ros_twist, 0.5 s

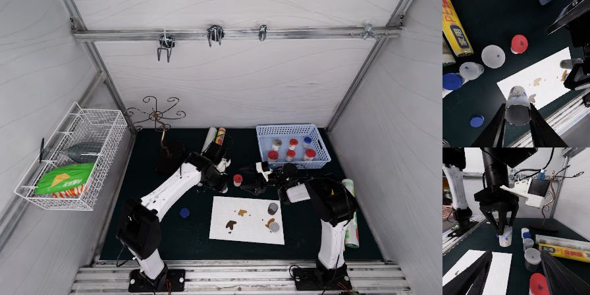R 346 -28 150, 1 100 4, 100 -1 3, 75. L 315 66 146, 16 -32 -94, -49 -85 21, 35. Camera -83 62 905, 62 0 -78, -1 -100 -1

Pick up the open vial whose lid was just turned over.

right_twist: {linear: {x: -0.017, y: 0.082, z: -0.009}, angular: {x: 0.04, y: -0.03, z: 0.15}}
right_gripper: {position: 0.074}
left_twist: {linear: {x: 0.027, y: 0.072, z: 0.011}, angular: {x: -0.18, y: -0.01, z: 0.09}}
left_gripper: {position: 0.024}
